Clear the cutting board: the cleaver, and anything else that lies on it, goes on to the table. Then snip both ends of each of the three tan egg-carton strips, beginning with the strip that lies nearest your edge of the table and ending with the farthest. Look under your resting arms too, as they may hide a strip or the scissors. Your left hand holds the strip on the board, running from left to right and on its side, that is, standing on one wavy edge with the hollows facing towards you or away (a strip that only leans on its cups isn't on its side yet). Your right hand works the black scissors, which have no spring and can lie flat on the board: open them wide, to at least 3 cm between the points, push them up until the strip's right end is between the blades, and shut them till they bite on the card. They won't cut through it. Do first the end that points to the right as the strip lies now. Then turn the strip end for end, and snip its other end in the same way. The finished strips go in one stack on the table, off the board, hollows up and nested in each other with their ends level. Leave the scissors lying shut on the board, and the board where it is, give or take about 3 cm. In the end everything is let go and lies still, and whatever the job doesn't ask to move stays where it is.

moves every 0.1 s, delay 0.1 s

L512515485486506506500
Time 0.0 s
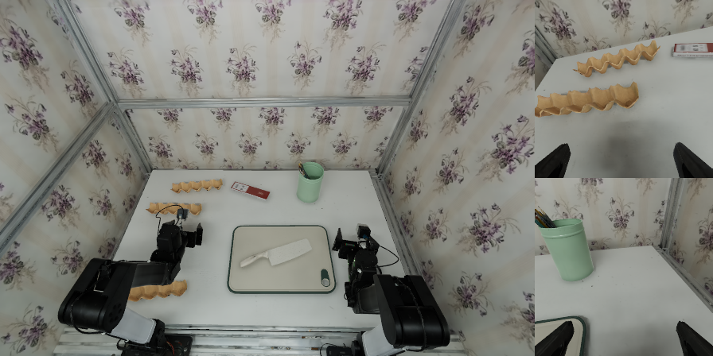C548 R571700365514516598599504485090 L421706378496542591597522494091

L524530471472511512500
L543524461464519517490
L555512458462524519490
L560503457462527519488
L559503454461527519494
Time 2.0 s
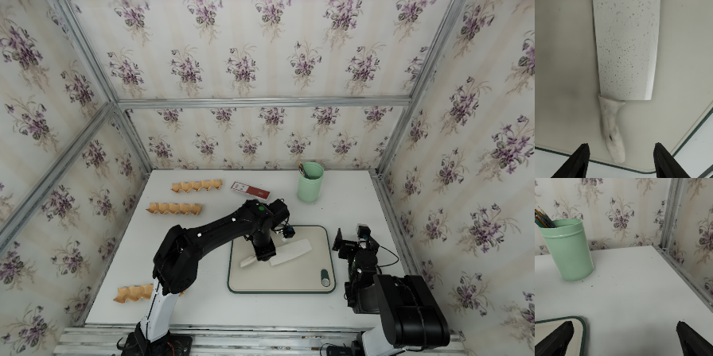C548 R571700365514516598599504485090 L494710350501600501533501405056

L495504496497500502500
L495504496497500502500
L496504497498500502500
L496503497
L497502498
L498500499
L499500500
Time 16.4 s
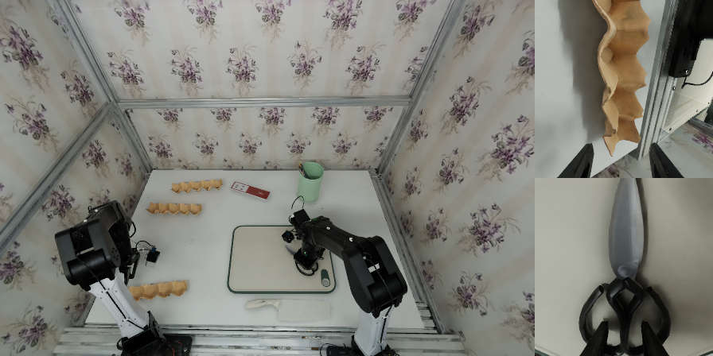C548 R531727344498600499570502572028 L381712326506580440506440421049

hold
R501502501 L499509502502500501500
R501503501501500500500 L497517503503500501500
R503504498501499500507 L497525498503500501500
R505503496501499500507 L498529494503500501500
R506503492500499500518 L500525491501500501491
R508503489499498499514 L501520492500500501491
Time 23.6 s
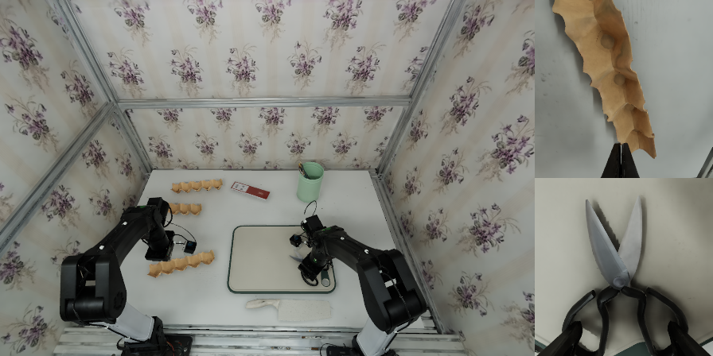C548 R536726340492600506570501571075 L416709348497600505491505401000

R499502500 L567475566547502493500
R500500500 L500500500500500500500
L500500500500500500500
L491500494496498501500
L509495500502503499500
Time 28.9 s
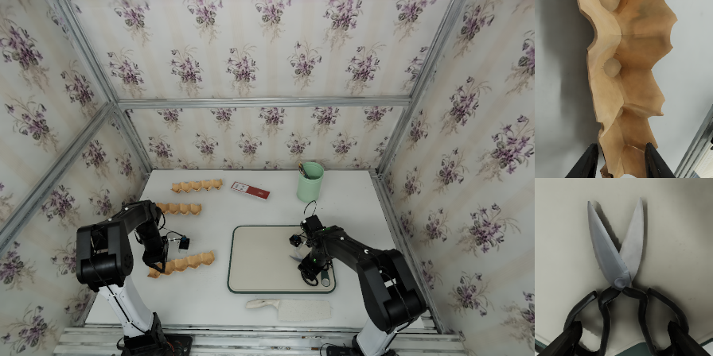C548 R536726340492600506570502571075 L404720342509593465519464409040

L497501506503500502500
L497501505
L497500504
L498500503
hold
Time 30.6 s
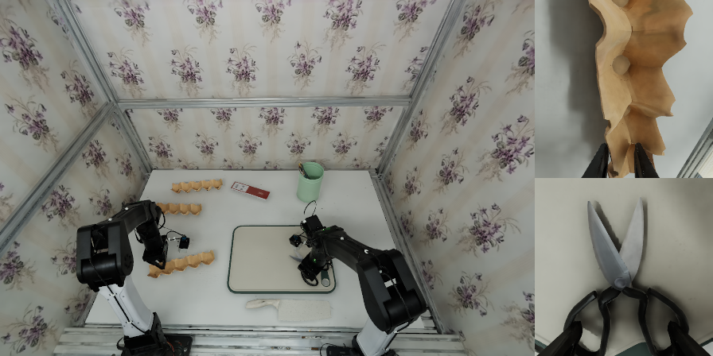C548 R536726340492600506570502571075 L403721343507594468519467408020

hold
L500500500500500500494
L500500500500500500495
L500500500500500500494
L500501500
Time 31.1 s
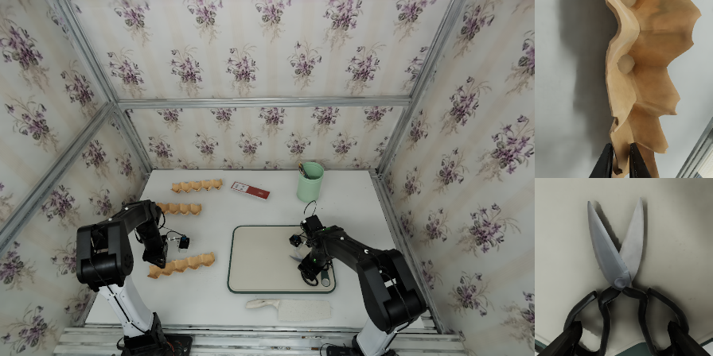C548 R536726340492600506570502571075 L403720343507594467519466408012

L500502501500500500488
L500502501501500500489
L500502501501500500490
L500502501
L500502501
L500502501
L500502501
L500502501
L500502501
L500502501
L501489496498500499490
L503476491496499499490
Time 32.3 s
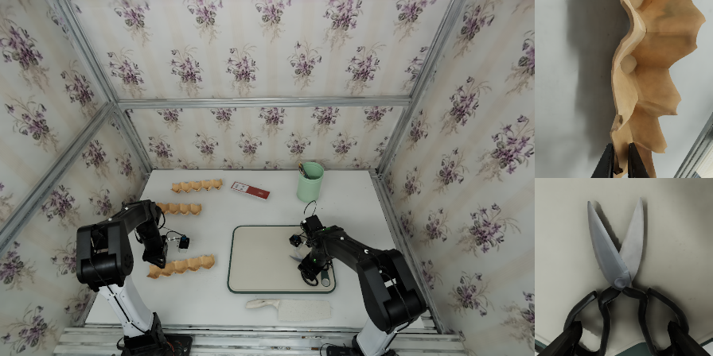C548 R536726340492600506570502571075 L403720343507594467520466408011

L506457494501500500490
L510441497506500501491
L517426503518501503491
L522418508526502504491
L526417510530503504491
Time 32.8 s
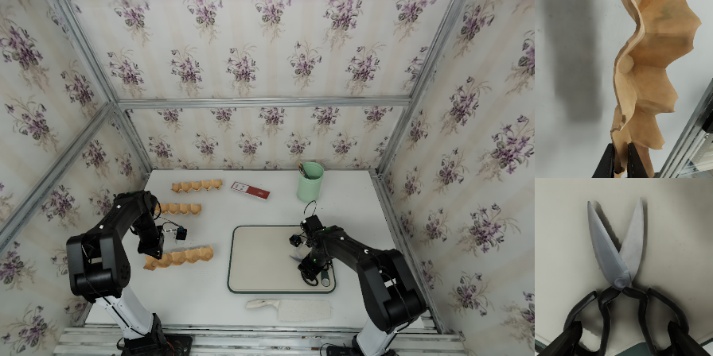C548 R536726340492600506570502571075 L406700346503599483519483403010

L525418514532503504491
L526422521535503504491
R499500500 L527424526537504504491
R499501500 L535431534541505504491
R499501501 L542435543546505503491
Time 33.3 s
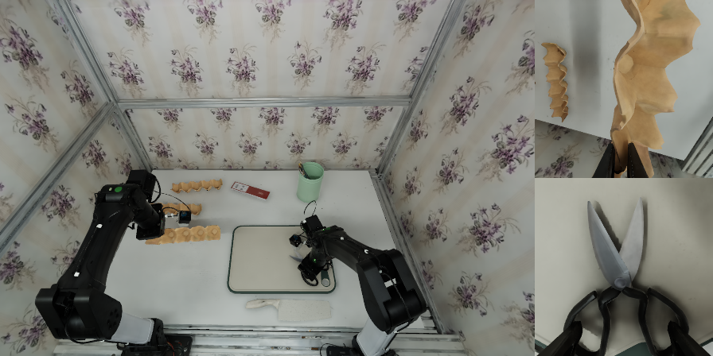C548 R536726340492600506570502571075 L417671353498596528510528405010

L555445550549508501491
R498501501 L563451555552509499491
R498500501 L565467553550510497491
R498500502 L564474552550510494491
R498500502 L556485546549508491491
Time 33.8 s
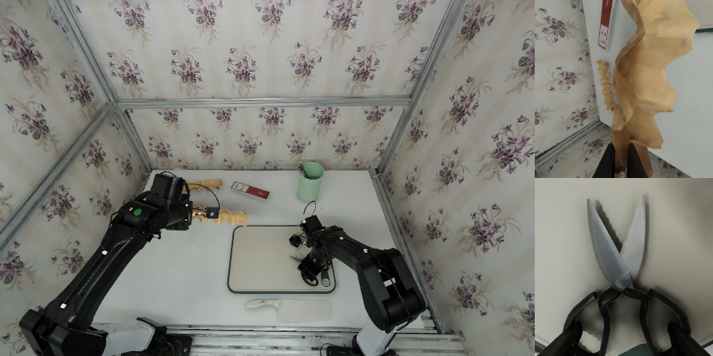C548 R536727339492600505570502571075 L443665366507572569491570429010

R498500502 L551490541548508489491
R498500502 L542498534547506487491
R498501501 L538501530546506485491
R499501502 L534513526544505484491
R499501501 L532527522541505485491
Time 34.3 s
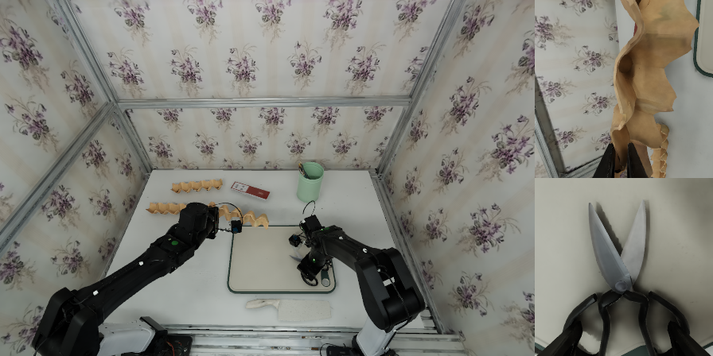C548 R535727340493600505570501571075 L456683374518544588490590458010

R499501501 L531542515535503487491
L531552509529502488491
L535548500522502490491
R499500500 L537540493516502492491
R499500500 L528512493514502491492
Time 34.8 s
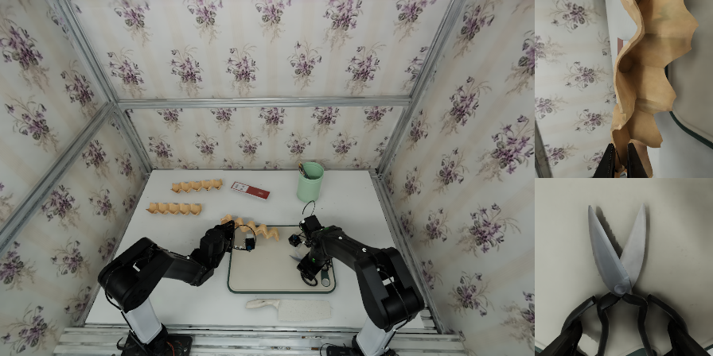C548 R535727340492600506570501571075 L467716376522534591489594468010

R499501500 L517484498514502492491
R499501501 L507488500509501496492
L503492501507500496492
R499501501 L501498500505500498492
L501504500503500499492
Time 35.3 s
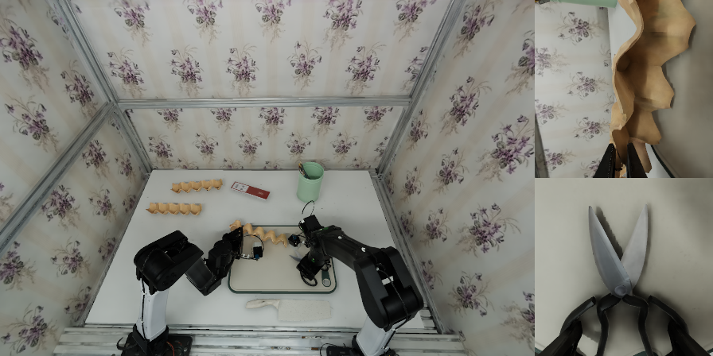C548 R535727340492600505570501571075 L472716375527526593493597475009

L500503499
hold
hold
hold
hold
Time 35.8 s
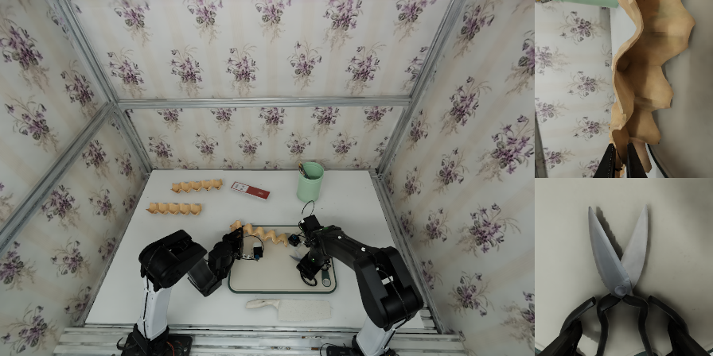C548 R535727340492600505570501571075 L472717375527524593495597476009

hold
L497512495492499505492
L493523491481497508492
L495512495482497507492
L498500499485497506492
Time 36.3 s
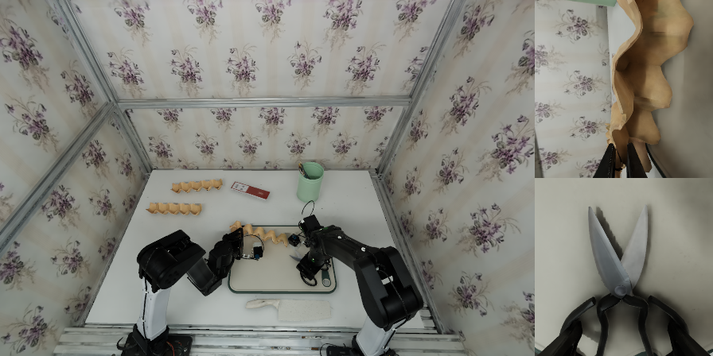C548 R535727340492600505570501571075 L472717375525531592494595470009

L498500498489498504492
L498502498492498503492
L497503497495499501492
L498502498497499501492
L498502498
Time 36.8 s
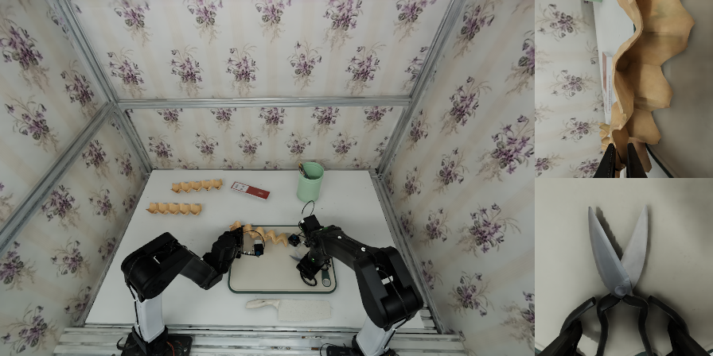C548 R535727340492600505570501571075 L472717375524538590492593463009

L498501498
L498501498
L499501498
hold
hold
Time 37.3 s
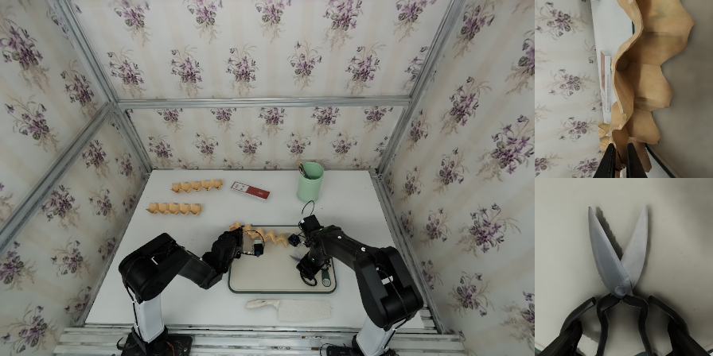C548 R535727340492600505570501571075 L472717375523539589492592462009

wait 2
R498501500
R497501502
R495501503
R494501505
R493501506
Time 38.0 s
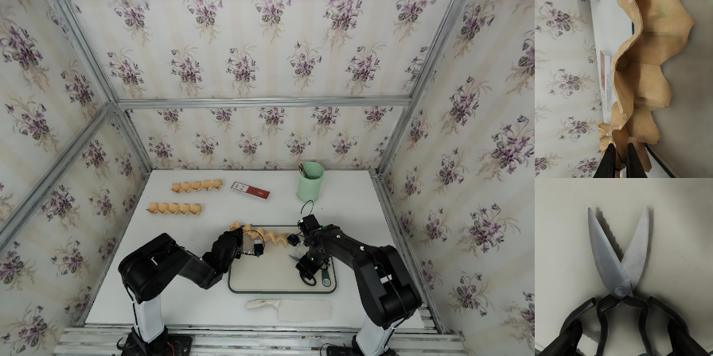C548 R534727341493600505570502571075 L472717375523539589492592461009

R493503507
R493505507
R493505507
R491504509501500501500
R489502511502500502500
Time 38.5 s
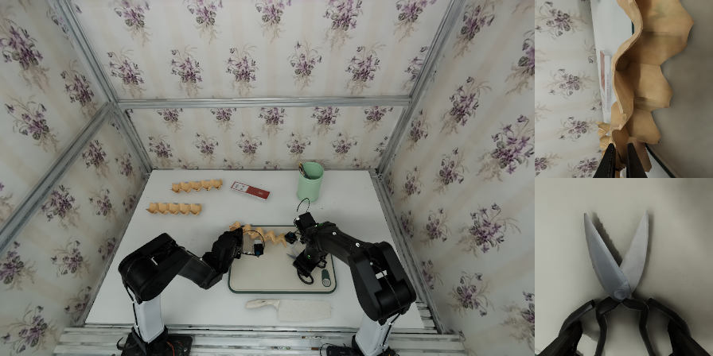C548 R532727343493600504570502571075 L472717375523539589492592461009

R488502512502500502500
R487504513503500503500
R486504513503500503500
R486506514503500503500
R486507514503500503500
